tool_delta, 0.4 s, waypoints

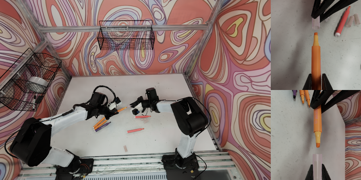R -32 712 435, -87 46 18, -30 -78 54, 14. L -137 708 382, 57 76 32, 50 -1 -87, 14. Camera 792, -1 78 63, 100 1 0

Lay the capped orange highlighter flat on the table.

R506499505501500499486 L499500500500500500486
